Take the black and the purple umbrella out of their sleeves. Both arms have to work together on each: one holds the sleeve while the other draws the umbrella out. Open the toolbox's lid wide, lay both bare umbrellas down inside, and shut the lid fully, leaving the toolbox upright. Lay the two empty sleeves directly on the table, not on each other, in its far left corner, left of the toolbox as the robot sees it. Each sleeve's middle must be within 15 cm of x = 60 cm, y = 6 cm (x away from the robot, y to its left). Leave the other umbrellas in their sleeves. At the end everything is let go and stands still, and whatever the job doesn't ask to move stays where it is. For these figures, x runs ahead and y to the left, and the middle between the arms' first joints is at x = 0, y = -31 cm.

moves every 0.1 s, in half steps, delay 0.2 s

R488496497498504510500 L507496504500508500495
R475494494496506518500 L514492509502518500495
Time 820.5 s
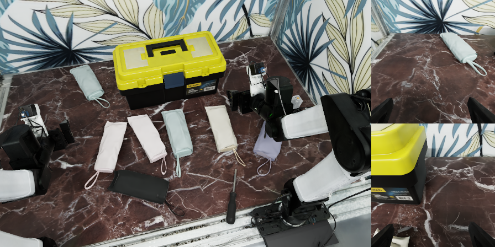C556 R544655391466539586594506534094 L396658355476539589596499527093

R459488490493512531500 L525484516502530499490
R451484489492516541500 L532476522504540501490
R453480489493522548500 L536466529506546501490
R457474492494526552500 L542460532508550502490
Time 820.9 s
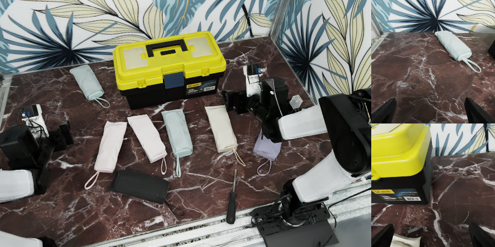C556 R536655388462539584593520532094 L399658356488540591599497515080

R458472494494528552500 L544460531508554502490
R460470497494530554500 L547464527508556502490
R461472499492530553500 L545470525506556501490
R463474500492530553500 L548476522504556501490
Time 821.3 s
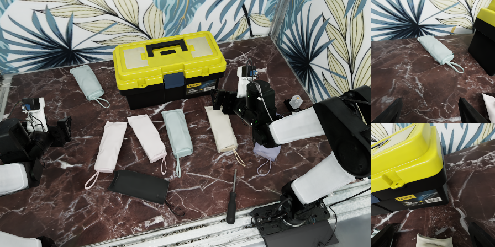C556 R527652386461535585589540524094 L403653361506537593600496495067

R462472503493530556500 L549480520504556501490
R460466505495530556500 L549480518504556499490
R459460509497530557500 L547480517504556499490
R459456509497532557500 L546480515504556499490
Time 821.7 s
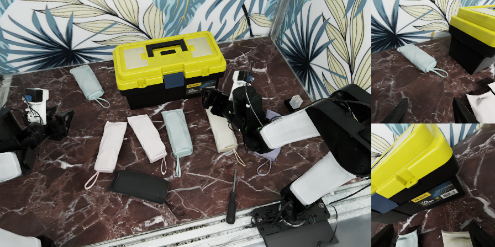C556 R519652383462533586577563510094 L409649365531535588595496468051

R459458509496532559500 L544480512504556499490
R457460506495532558500 L545480511502556499490
R457462506495530558500 L545482509502556499490
R458464504495530556500 L546482507503554497490
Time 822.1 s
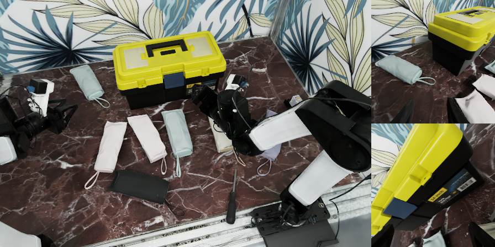C556 R511649381463529588562578500094 L414646369550533580585497448038

R458466504495530556500 L548484505501554496490
R458468503493530556500 L552486504501556496490
R456468502493530558500 L560486508501554496490
R457468500491530555500 L572490509499554494490
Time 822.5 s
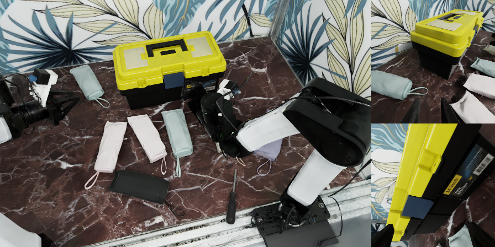C556 R501646380466524591537592490094 L419642374568532566569500428021

R462478512493528548500 L574498507497544493490
R472490522494524536500 L567504505497532493492
R481500528494520525500 L555506503496520493494
R486502525493516519500 L544502504497514493495
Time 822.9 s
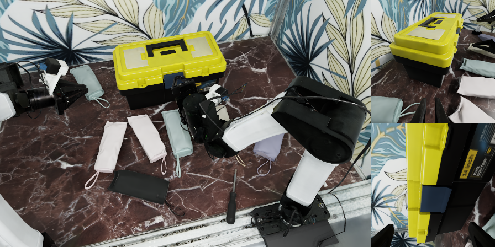C556 R493642381470519593514598484094 L428642377579532552555500416005

R492498519497512514500 L529496507499510494500
R495500519499510506500 L522494509501508494500
R499506520498508501500 L518494512501506494500
R498506524498506500500 L520494513501504494500
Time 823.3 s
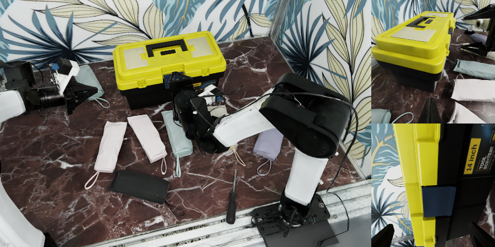C556 R491642383472519594506598482094 L433642377581532549552499414000

R496504524 L522494513501504494500
R498504526 L522496513501504496500
R498508526 L520500513
R495506519 L514502511
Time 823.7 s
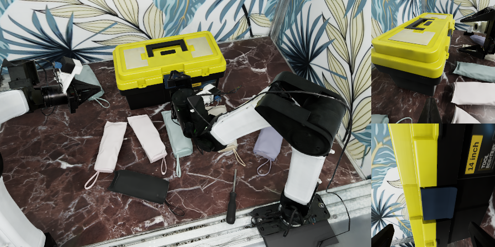C556 R491643385473519594505598482094 L435642378582531548551498414000

R497506514 L508500510
R496502509 L504500509
R498502508 L502498509
R498502508 L502498509
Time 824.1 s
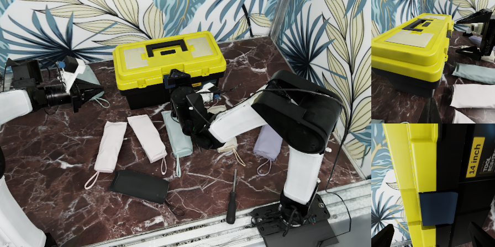C556 R491643386473519594505598481094 L436642379583531547550498414000

R498502508 L502498509
R498502508 L503498507
R499504506 L503498503
hold
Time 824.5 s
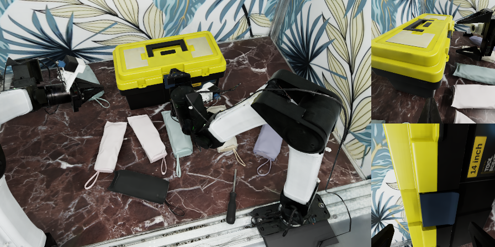C556 R490643387473519594505598481094 L436642380583531547550498414000

hold
hold
hold
hold
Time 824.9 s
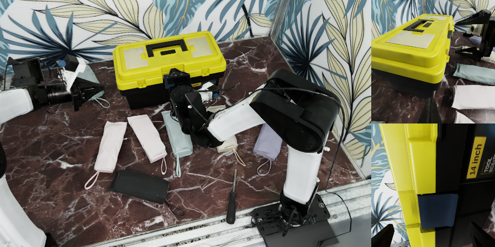C556 R490644388474520594506598481094 L436642380583531547550498414000

R499502504
R500506510
R499508514
R499506512
R498498508
R497494503
R498490501
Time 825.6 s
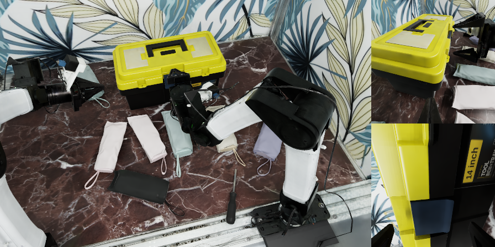C556 R490646389474522594507598480094 L436642380583531547550498414000

R498492501
R498492501
R498492501
R498492501
R500492500
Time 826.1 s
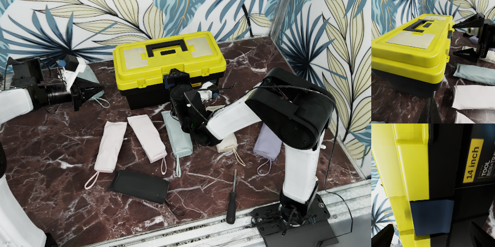C556 R490646389474521594507598480094 L437642380583530547550498413000

R500496500
hold
hold
hold
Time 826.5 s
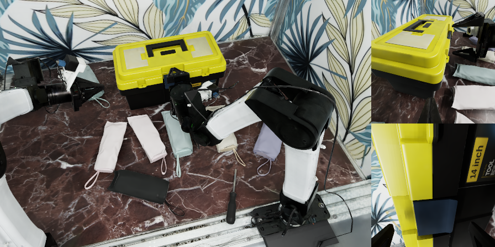C556 R490645390474520594506598481094 L437642380583530547550498413000

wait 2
R499504506
R497506512
R496506518500502498500
R494502515
R495496513
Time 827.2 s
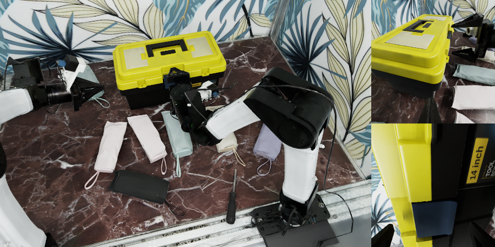C556 R490646391474520595507598481094 L437642380583530547550498413000

R494494515
R494494517
R494496515
R496498509
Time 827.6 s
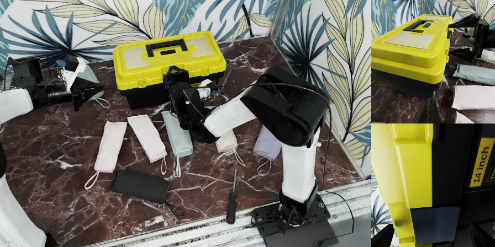C556 R489645394475519595506598482094 L437642380583530547550498413000

R497502503
R498504500
R498504500
hold
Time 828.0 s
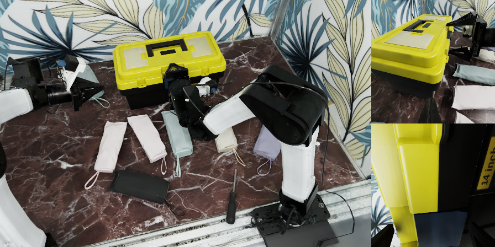C556 R489645394475519595505598482094 L437642380583530547550498413000

hold
hold
R500504500
R500504500
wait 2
R500500500500500500495
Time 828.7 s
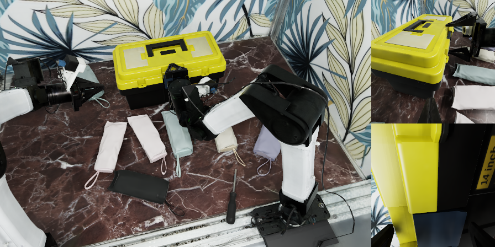C556 R489645394475520595506598481094 L437642380583530547550498413000

R500500500500500502495
R500500500500500502494
R500500500500500502494
R500502500500500500494
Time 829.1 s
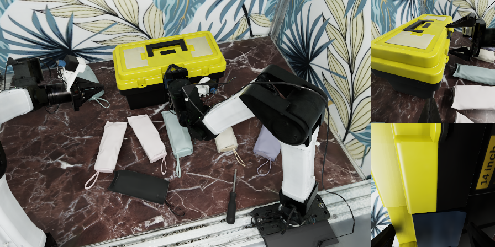C556 R489645394475520595506598481089 L437642380583530547550498413000

R502504499500500500494
R502506499498500500494
R502508499498500500494
R502508499499500498494
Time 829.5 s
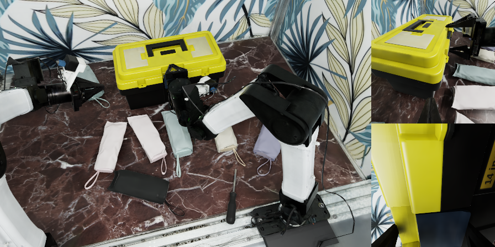C556 R489644395474518595505598482082 L437642380583530547550498413000

R502508499499500498495
R502508499499500498507
R501504496495500497500
R503500495491500496500
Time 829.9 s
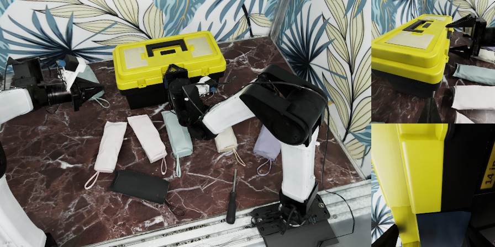C556 R489644395474518595505598482082 L437642380583530547550498413000

R504500493485500494500
R504500491479500493500
R505500489475500492500
R505500487473500492500
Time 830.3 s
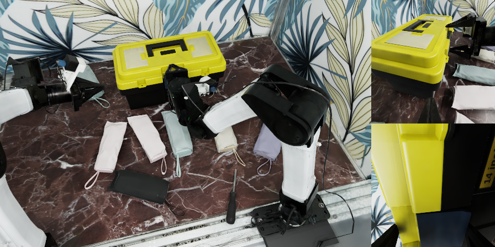C556 R489644394474524594506597477082 L437642380583530547550498413000

R506500485471500491500
R506498483471500491500
R507498481469500491500
R507498481469500491500
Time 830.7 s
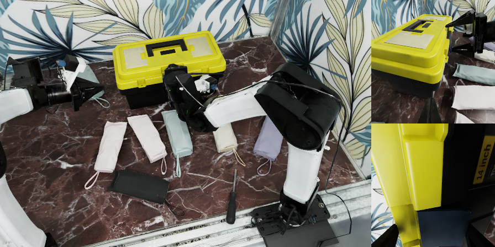C556 R489644393476534591509594467082 L437642380583530547550498413000

R507498481469500491500
R507498479471498491500
R508498483477498493500
R508500485485498494500
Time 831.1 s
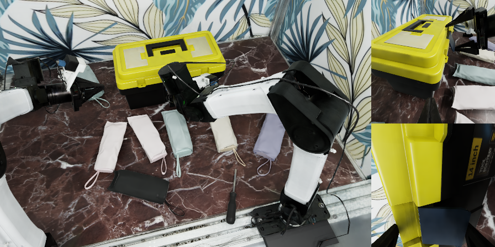C556 R489643392478546586512589456081 L437642380583530547550498413000

R508500483493498496514
R508500481497498497514
R509494479512498503509
R509486479527500508500
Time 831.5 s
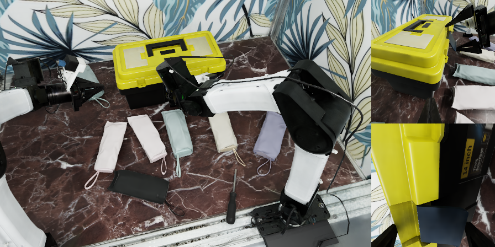C556 R489644391478551583514586451094 L437642380583530547550498413000

R511484480539500509500
R508482483545502509500
R505478489547504511500
R497456503551504518500
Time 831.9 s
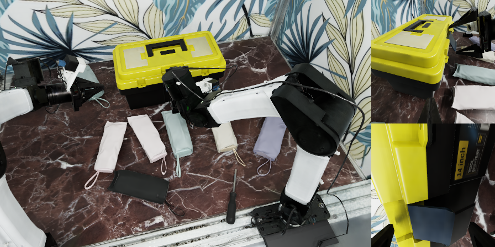C556 R492648387476542587514591460094 L437642380583530547550498413000

R496446507543506518500
R496440507531506517500
R497440505523506516500
R497452503516504512500
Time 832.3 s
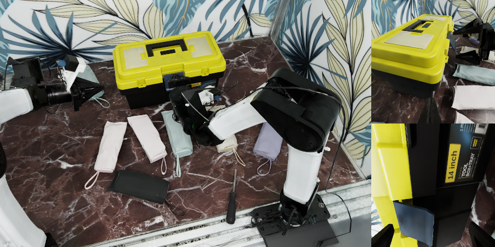C556 R491649387474528593511596474094 L437642380583530547550498413000

R500462500513504507500
R500468500511504507500
R500472498509504506500
R502480499505502503500
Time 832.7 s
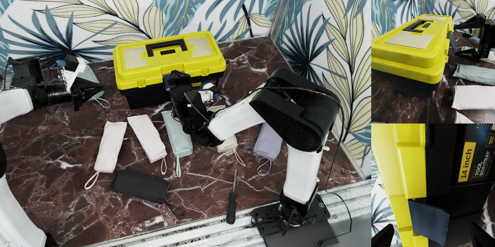C556 R491645388474522594508598479094 L437642380583530547550498413000

R502486500
R502490500
R502492499
R502492499
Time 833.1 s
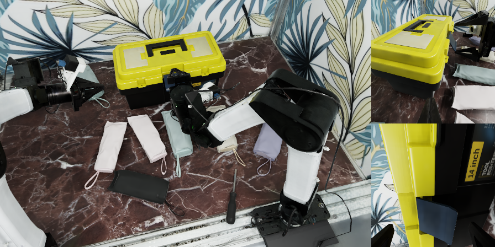C556 R491644388475520595507598481094 L437642380583530547550498413000

R502496499
R500500500
R500504500
R500506500
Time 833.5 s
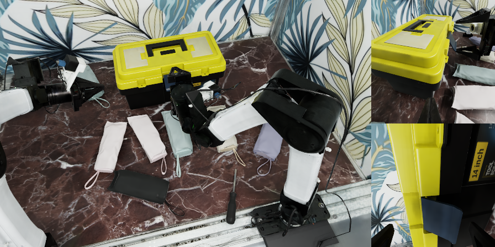C556 R491642388475519595506598482094 L437642380583530547550498413000

R500504500
R500504500
R500506500
R500504500
R500504500
R500504500
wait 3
R496500507
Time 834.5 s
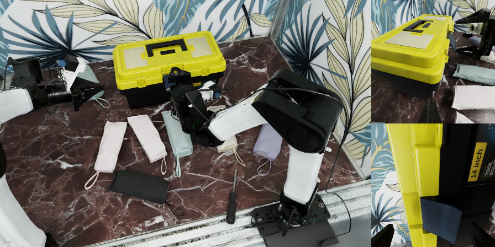C556 R491643388475520595507598481094 L437642380583530547550498413000

R494498515
R490498524
R485496536
R485492536
R485498529
R488494518
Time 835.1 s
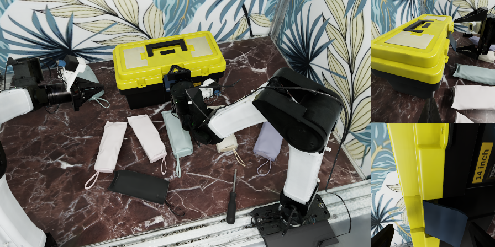C556 R491641391475519595505598482094 L437642380583530547550498413000

R489486514
R491474510
R494460509
R497446505
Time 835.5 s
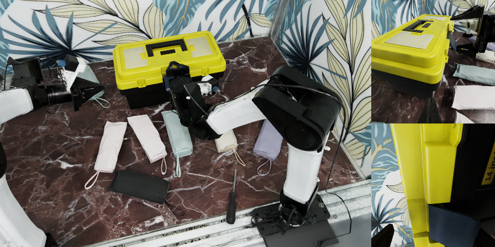C556 R490641392475521594507598480094 L437642380583530547550498413000

R497436503505500505500
R499430496510502509500
R500424490516502510500
R502424484522504513500
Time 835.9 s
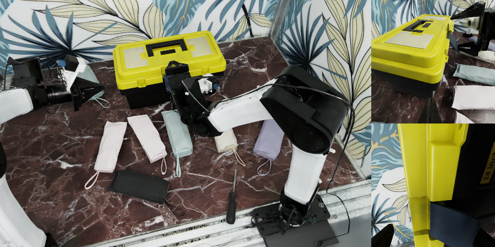C556 R490639391474524593511597478094 L437642380583530547550498413000

R505430481525504514500
R506440485525504516500
R505448489527504517500
R505454489531504517500
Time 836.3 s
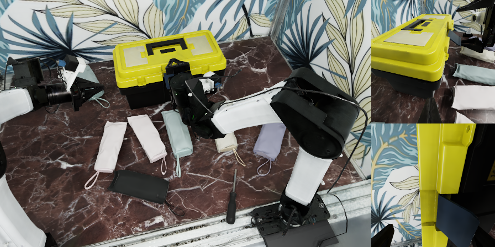C556 R491634388474519595509598483094 L437642380583530547550498413000

R500458498529504515486
R498466510527504515486
R495472519523504514492
R496478518520504511500
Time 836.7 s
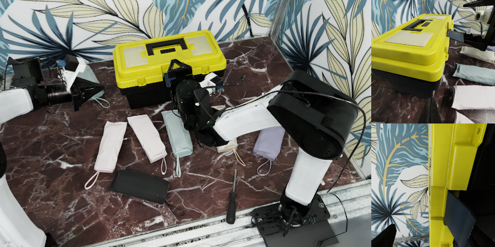C556 R491631387473508596506600493081 L437642380583530547550498413000

R497478514514502509460
R500478510510502509460
R500474510510502511460
R498474508510502511460
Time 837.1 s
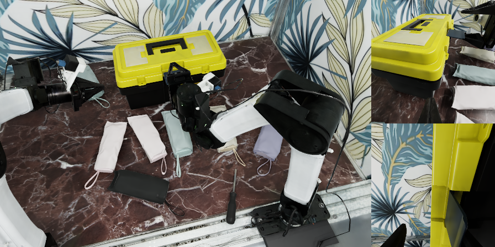C556 R490632387473504596505600497042 L437642380583530547550498413000

R498474508510502511467
R497476505508502510490
R497480505507502504500
R497484503506502501500
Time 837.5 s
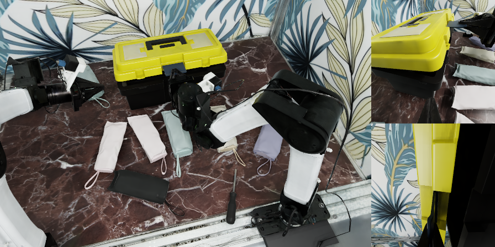C556 R491631388473501596501600499004 L437642380583530547550498413000

R497486503
R500490502
R500496502
hold
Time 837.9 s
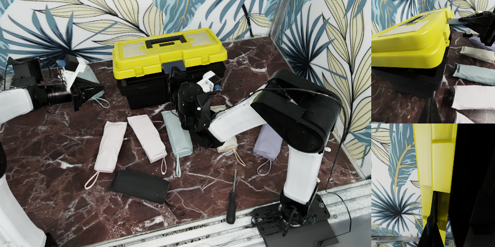C556 R490629388474499597500600501004 L437642380583530547550498413000

hold
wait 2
R500490502 L514498511
R499478506 L529496523
R498468510 L548498534
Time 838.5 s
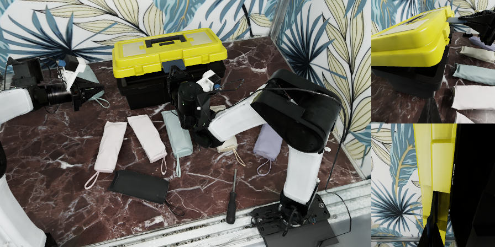C556 R490628389474498597500600502004 L437642380583530547550498413000

R499464512497498497497 L558502542
R499460514495498497497 L548506542
R500458516495498497497 L537508542501494502500
R500458518495498497497 L515518532501492502500
